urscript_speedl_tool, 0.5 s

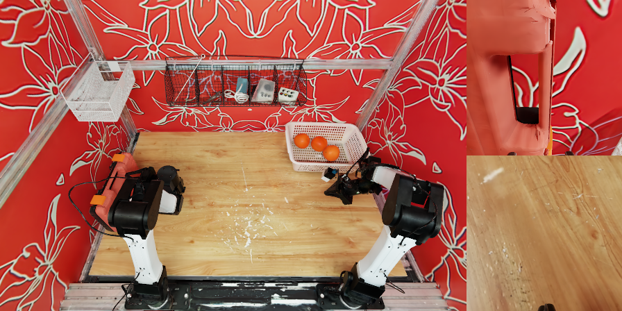R 379 818 486, -59 77 25, 39 1 92, 0. L -376 702 482, -98 0 20, 0 -100 -1, 27. Camera 876, 0 77 64, 100 0 0

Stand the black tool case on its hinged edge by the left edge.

speedl(in_tool([0.000, 0.000, 0.000, 0.00, 0.00, 0.00]), a=5) # right
rq_move(255) # right
speedl(in_tool([0.000, 0.002, -0.001, 0.00, 0.00, 0.00]), a=5) # left
rq_move(180) # left
